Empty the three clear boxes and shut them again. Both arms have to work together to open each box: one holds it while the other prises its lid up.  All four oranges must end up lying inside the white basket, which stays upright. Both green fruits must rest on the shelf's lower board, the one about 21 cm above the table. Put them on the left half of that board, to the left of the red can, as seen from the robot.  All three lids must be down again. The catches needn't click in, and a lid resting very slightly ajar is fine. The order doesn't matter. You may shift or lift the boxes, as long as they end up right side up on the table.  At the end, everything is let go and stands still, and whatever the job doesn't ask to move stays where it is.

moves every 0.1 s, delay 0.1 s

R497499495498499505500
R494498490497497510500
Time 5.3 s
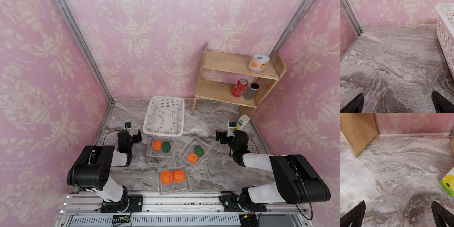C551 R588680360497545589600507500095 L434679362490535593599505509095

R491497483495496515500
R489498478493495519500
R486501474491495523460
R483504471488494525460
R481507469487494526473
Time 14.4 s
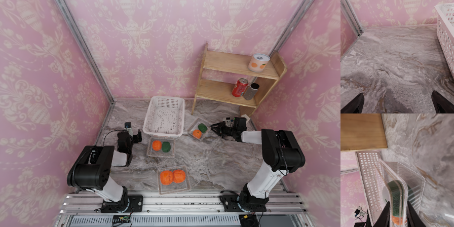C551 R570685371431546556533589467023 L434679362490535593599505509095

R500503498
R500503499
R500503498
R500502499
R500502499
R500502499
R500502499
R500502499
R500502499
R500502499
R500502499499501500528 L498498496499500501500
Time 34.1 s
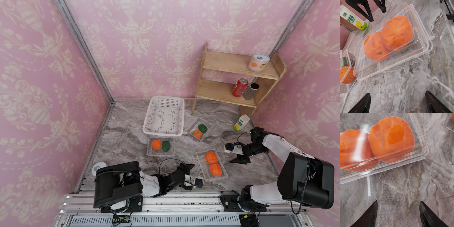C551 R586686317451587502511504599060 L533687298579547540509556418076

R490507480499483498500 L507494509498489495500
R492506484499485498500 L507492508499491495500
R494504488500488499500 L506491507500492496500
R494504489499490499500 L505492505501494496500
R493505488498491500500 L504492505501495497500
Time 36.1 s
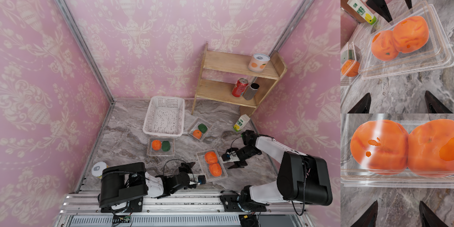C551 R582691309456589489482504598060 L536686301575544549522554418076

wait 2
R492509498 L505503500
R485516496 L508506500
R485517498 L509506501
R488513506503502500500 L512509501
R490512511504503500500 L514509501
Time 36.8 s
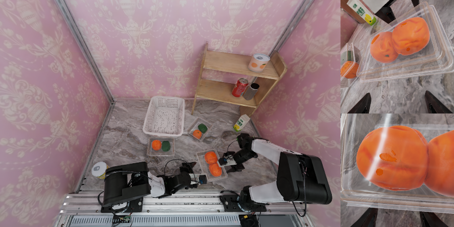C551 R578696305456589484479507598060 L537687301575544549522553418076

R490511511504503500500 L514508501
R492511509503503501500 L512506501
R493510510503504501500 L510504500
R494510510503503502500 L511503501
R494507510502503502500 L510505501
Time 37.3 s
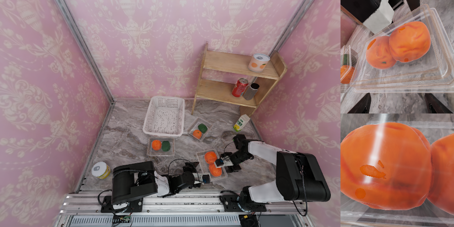C551 R575699306457589486480505598060 L543687302576543549523553419076

R496506508502503501500 L509508502499501502500
R498506507 L507508502499502503500
R498506506 L509505502499503502500
R498506506 L512505502499504502500
R498506506 L512505501499504502500
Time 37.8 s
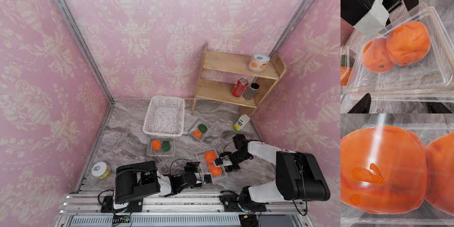C551 R575699307456589487481504598060 L543689302574545550522554419076

R498506505 L512504500499504501500
R498506504 L512504498498504501500
R498506503 L511504498498504500500
R498506503 L511504498498504500500
R498506503 L511504497497505500500
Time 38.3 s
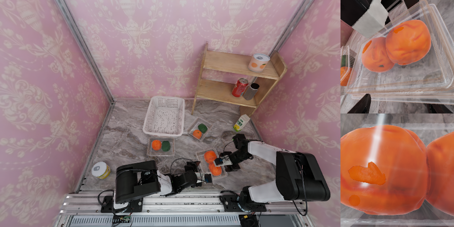C551 R575699307456589488481504598060 L544689303574545550521556420076

R498506503 L511504497497505500500
R498506503 L511504497497505500500
R497506503 L511504497497504500500
R497506503 L511504497497504500500
R498506503 L511504497497505500500
R498506503 L511504497497505500500
R498506503 L511504497497504500500
R498506503 L511504497497505500500
R496508503 L512503498500505501500
R495511504 L512502498502505502500
R495511504 L512502497502505502500
R495511503 L513501497503506502500
R495511503 L513500497504506502500
R495511503 L513500497503506501500
R495511503 L513499496502506500500
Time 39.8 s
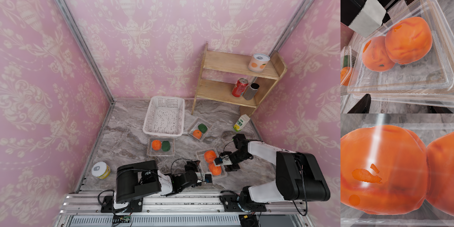C551 R575699307456589488483504598060 L543689304572545552520559422076

R495511503 L513499495501506500500
R495511503 L514499495500506499500
R495511503 L513499495500506499500
R496511503 L513498495499506499500
R496511503 L513498494499506498500
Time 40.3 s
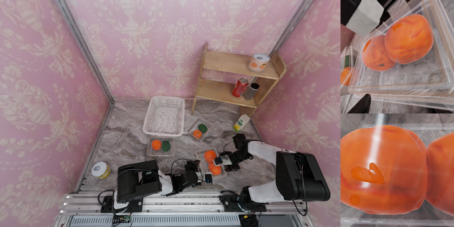C551 R575699307456589489484505599060 L543690305571545554519561423076

R496511502 L513498494499506498500
R496511502 L513498494499506498500
R496511502 L513498494499506498500
R496511502 L513498494499506498500
R496511502 L513498494499506498500
R496511502 L513498494499506498500
R496511502 L514498496502507500509
R495511502 L515497498506507501509
R495511501 L514498497505507501505
R495511501 L514500496503507501500
R495511501 L514500496502507500500
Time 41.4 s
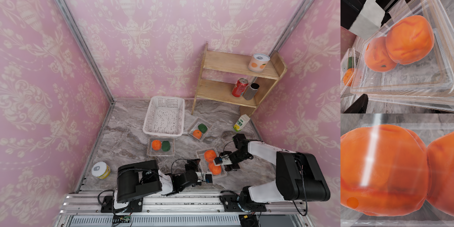C551 R575699308456589489484504599060 L544689305571544554518564425084

R495511501 L514500495502507500500
R495511501 L514500495502507500500
R495511501 L513500495502507500500
R495511501 L513501495501507500500
R495511501 L514501495501507500500
R495511501 L513501495501507500500
R495511501 L514500495501507500500
R495511501 L514501495501507500500
R495511501 L514501494501507500500
R495511501 L514500494501507500500
R495511501 L514500496504507501505
R495512501 L514499498507508503505
R495511501 L514499498506507502500
R495512500 L514501496504507502500
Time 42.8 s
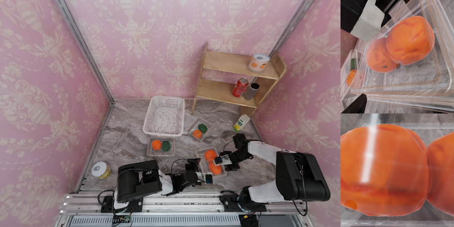C551 R575699308456589490485504599060 L544688306571543556516567428088

R495512500 L514501496502507501500
R494512500 L514502496502506501500
R494511500 L514502495501506501500
R494511500 L514502495501506501500
R494512499500497501500 L514502495501506501500
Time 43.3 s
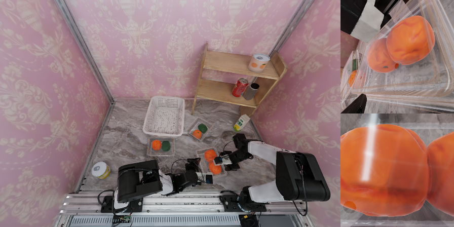C551 R575699308456589490485504599060 L544688306571542556516569429089

R494512499500497501500 L514502495501506501500
R494511499500497501500 L514502495501506501500
R494511499500497501500 L514502495501506500500
R494511499500497501500 L514502495500506500500
R494512499500497501500 L514502495500506500500
R494511499500497501500 L514502495500506500500
R494511499500497501500 L514501495504507502500
R494511499500497501500 L515500495508507503500
R494511499500497501500 L515500495508507503500
R494511499500497501500 L515500495506507502500
R494511498500497501500 L514501494503507501500
R494511498500497501500 L515502493502507501500
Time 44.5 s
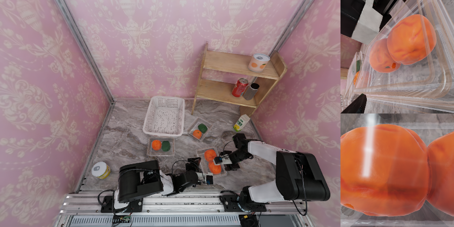C551 R575699309457590490485504599060 L544688307570541559514573433089

R494511498500497501500 L515502493501507501500
R494511498500497501500 L515502493501507500500
R494511498500497501500 L515502492501507500500
R494511498500497501500 L515502492501507500500
R494511498500497501500 L515502493501507500500
R494511498500497501500 L515502492501507500500
R494511498500497501500 L514502492500507500500
R494511498500497501500 L514503492500507500500
R494511498500497501500 L515502492500507500500
R494511498500497501500 L515501494504508502500
R494511498500497501500 L515501495508508503500
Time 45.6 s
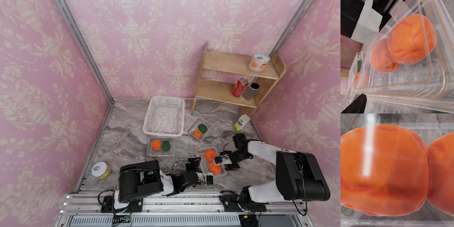C551 R575699309457590490485504599060 L544687307570540559513574434089

R494511498500497501500 L515501495508508503500
R494511498500497502500 L515501493506508502500
R500500500500500500500 L500500500500500500500
L500500500
hold
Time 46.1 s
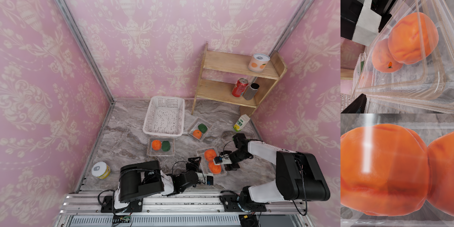C551 R575699309457590490485504599060 L544687308569539561512577438089

hold
L498501498
R501500500 L495501498
R510490502 L481499495
R519479504 L468497492
R523466506 L469496492501505502460
R525458509 L479495494504509503460
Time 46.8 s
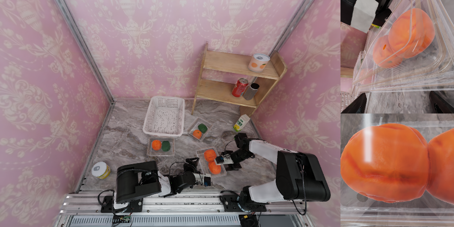C551 R578696310456589489486505599060 L538687305570540559510577437071

R520461504 L492493496506511503460
R514465498 L494493498508513504460
R509469495 L494492497509514505460
R507471496 L495492497509514505479
R506479498 L495493497507510504500
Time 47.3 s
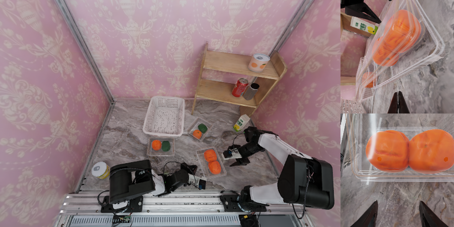C551 R583683311456589489484504599060 L537685304576539551497581442000

R505487499 L495494496508513505500
R504493499 L494494495510517507500
R505495502 L493494495512520508500
R505495504 L494494494513523509500
R505495505502501499500 L493497491513524510500
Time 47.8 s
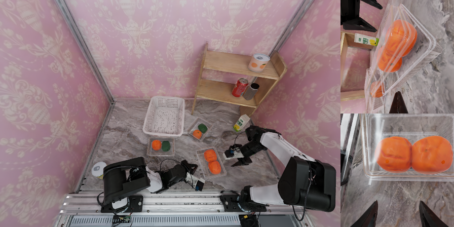C551 R583681310456589487483506598060 L537681304583537541484587454000

R504495505 L492500489512525512500
R503497503 L492502487512525513500
R502499501 L493503487512526513500
L497504489510522511500
L502503491508518509500
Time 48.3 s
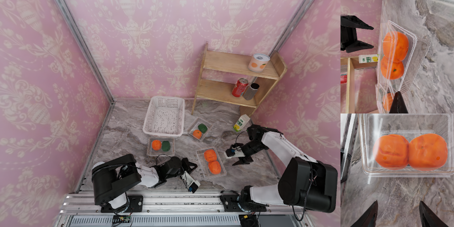C551 R584680311456589489484505599060 L536679303588541523464590475000

L502503492505513507500
L500504493503509506500
L496505496501505505500
L495505497500502504500
L495504499499501503500
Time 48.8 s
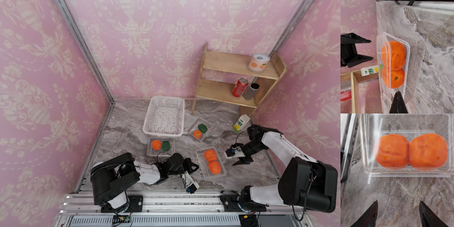C551 R584680311456589489484504599060 L538680301588544515458589484000

L495502500
L496501500
L497499500
hold
hold
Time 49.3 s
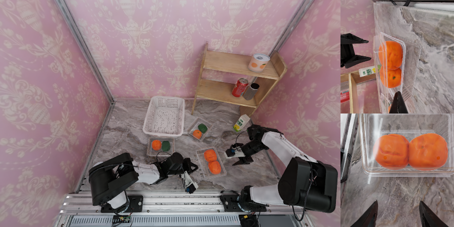C551 R584680311456589489484504599060 L537680301588546515456588484000

hold
hold
R503497501501503500500 L501504506500501500500
R507494501501506501500 L503506513501502500500
R510491502501508501500 L512509514
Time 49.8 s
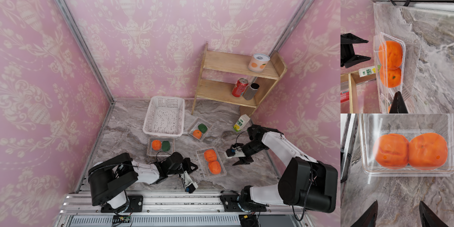C551 R585680311456589490486504599060 L536680303588546515456589484000

R511488502501508502500 L522512510
R510487502501508502500 L528514504
R509487501501509503500 L530512503
R508487501501509504500 L526497501
R507486502501509504500 L520484501500500501500
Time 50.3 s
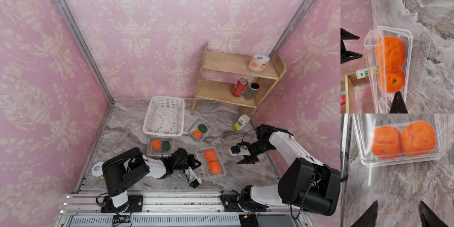C551 R592676312455589496499504600060 L545683307588546513456588485000

R509484505502512505500 L518474502
R511482507502514505500 L517468503499498504500
R514479510502519506500 L521466503499498505500
R515476513502523506500 L523470503498498506500
R512476517502525507500 L525477503497498508500
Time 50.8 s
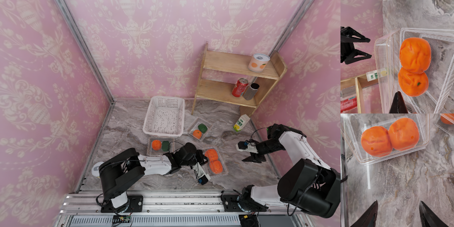C551 R598671315454589506514501599060 L553670309588545513456589487000

R508477520502526507500 L525483502497498509500
R502477523503527507500 L528489503496498509500
R499477526503528506500 L530498503496498510500
R497477531505529505500 L531511504495497511500
R496477536506530504500 L532516503495497512500
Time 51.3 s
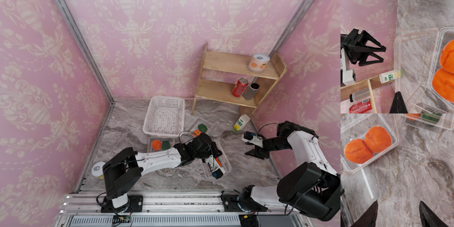C551 R603663322456587523547501588060 L567654311587547512454588487000

R493478539506530504500 L533519504496497511500
R492478541507530504500 L534519504496498510500
R491478543508531504500 L533523504497498509500
R492478544508531504500 L532527504497497509500
R493479544508532504500 L520526501497497508500
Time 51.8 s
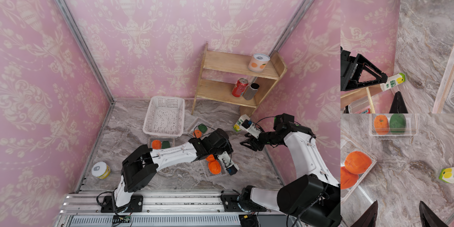C551 R598656333464584539573499569060 L581653314584553512449585486000

R494481543508532504500 L510524499497498507500
R494480543509532503500 L502521498498498506500
R493480542510532503500 L503516499499498504500
R493480542511532504500 L504515500499498503500
R495480540512531504500 L504514500499498503500
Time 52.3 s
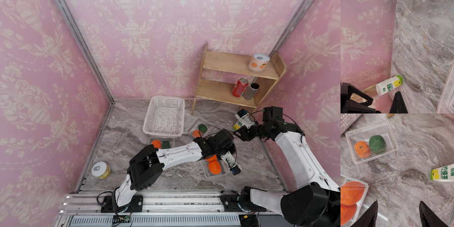C551 R593652345476583551591500542060 L583656314582556512445582484000

R499481534511526504500 L504513499499498502500
R500482531511523503500 L503511498
R500483528511520503500 L501505499
R497483528511517503500
R498484527511515503500
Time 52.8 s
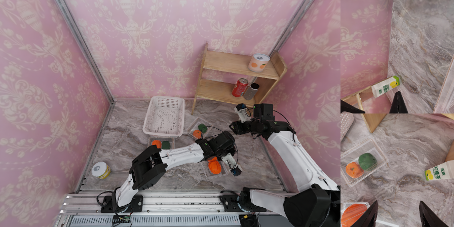C551 R591650351488580559598501519060 L584660314580558512444581483000

R498484525511512502500
R498483525511511502500
R497482525511510502500
R496482525511510502500
R496483523511510502500
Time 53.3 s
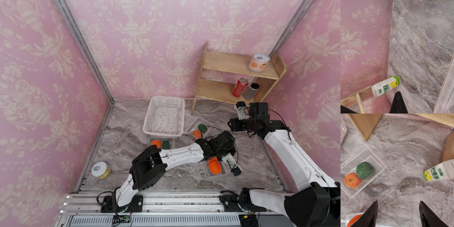C551 R590649354494579561600502508060 L584660314580558512444581483000

R497484520511507502500
R498484519510505502500
R499485517510504501500
R498486516509503501500
R498486516509502501500
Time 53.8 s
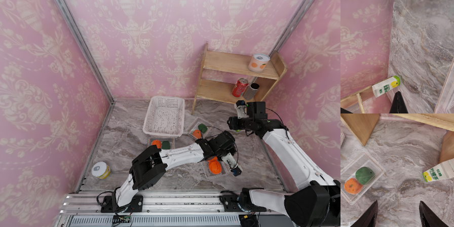C551 R590649356496578563600503503060 L584659314581558513444581483000

R497486516509502501500
R498487515508501501500
R498489512507501500500
R500492508505500500500
R500495504
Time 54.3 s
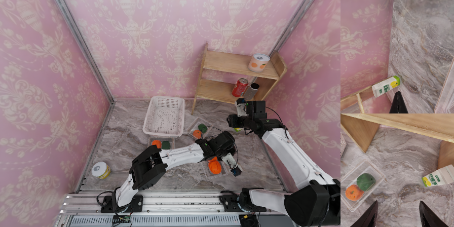C551 R589646359497573568600503502060 L584659314581558513444581483000

R500498502
hold
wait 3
L496488499
L492475498
L482470496
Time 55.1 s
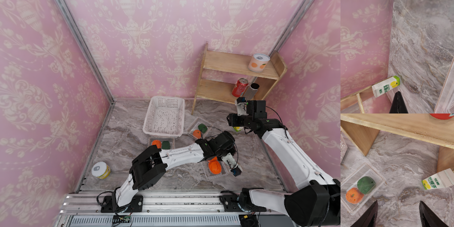C551 R589645360497572569600503502060 L584660313580558512444581483000

L472463494
L462463491
L456468491501501497500
L465476495501501497500
L467480496502501496500
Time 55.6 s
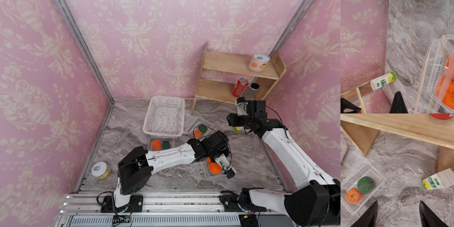C551 R589645360497572569600503502060 L570655310578561512441579481000

L466482495502502496500
L471483495502502496500
L479490497503502495500
L485501498503502494500
L494513499502502495500
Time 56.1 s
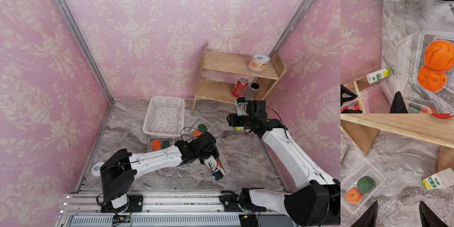C551 R589645360497573569600503502060 L559657308578562512441578481000

L505511502503502495500
L517499506504502493500
L522500506503502494500
L521499505502502496500
L522490505502501497500
